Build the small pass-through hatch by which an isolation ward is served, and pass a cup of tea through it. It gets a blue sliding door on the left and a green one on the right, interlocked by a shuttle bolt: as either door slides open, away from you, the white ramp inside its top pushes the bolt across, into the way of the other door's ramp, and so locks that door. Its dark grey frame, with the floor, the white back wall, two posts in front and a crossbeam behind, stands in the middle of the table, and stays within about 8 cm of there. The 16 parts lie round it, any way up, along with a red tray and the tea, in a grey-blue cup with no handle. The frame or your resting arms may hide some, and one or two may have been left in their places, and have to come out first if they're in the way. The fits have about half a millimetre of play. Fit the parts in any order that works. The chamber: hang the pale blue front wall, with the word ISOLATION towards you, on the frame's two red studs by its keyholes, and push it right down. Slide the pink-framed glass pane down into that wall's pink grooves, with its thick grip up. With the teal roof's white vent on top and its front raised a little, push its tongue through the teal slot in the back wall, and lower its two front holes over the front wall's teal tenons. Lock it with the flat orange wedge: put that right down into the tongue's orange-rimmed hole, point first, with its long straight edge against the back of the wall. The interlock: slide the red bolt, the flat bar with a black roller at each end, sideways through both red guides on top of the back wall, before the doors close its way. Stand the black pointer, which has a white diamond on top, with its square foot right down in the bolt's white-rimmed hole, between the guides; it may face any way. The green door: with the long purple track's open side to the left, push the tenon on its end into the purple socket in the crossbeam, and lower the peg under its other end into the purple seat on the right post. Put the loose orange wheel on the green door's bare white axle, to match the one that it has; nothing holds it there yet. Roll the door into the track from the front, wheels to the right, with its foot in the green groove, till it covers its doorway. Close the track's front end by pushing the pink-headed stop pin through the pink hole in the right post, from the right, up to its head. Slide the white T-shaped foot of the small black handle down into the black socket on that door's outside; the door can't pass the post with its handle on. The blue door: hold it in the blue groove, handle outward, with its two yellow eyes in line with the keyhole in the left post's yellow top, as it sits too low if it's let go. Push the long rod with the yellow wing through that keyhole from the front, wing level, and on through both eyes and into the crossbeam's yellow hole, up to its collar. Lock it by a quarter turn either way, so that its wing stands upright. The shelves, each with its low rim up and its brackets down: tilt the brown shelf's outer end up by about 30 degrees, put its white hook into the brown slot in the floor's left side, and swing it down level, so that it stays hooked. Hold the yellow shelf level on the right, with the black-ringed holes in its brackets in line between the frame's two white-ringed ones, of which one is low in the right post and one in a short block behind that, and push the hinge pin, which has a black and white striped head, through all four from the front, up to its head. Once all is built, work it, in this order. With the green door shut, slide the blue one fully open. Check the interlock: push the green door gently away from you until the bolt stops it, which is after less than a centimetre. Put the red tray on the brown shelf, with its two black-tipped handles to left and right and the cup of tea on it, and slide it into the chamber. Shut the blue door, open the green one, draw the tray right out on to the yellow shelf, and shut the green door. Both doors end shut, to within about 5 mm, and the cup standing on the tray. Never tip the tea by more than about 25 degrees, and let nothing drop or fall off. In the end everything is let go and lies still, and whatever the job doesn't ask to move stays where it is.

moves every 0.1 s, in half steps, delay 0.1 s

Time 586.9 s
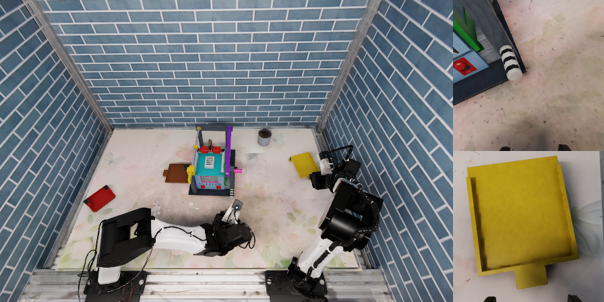C551 R596704383490575566599501514050 L501709340517551584591526466034

R497492512507496501500 L502480514526476475500
R495498504 L502480514524478476500
L502478514524478476500
L502476514525478473500
